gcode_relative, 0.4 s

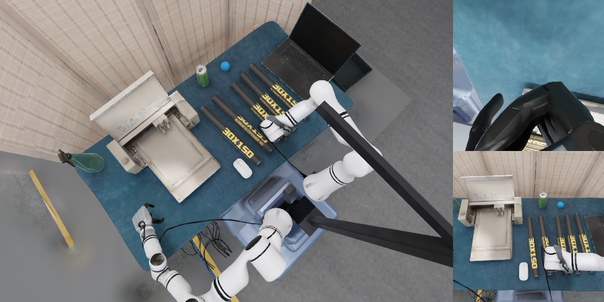R 298 -166 92, 43 53 -74, 6 -83 -56, 70, tips -29 85 127, -37 144 139, -36 83 85, -46 84 66, -63 80 59. L 352 481 104, -14 -51 -85, 97 8 -21, 69, tips 8 83 128, 21 142 144, 23 80 81, 36 84 68, 53 80 60. Camera 188 199 1258, 15 -13 -98, -65 -76 0

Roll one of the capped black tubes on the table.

T1 G91 G1 X-0.4 Y10.1 Z-6.0 A2.3 B0.1 C0.2 S76.9
T2 G91 G1 X0.0 Y0.0 Z0.0 A0.0 B0.0 C0.0 S75.1
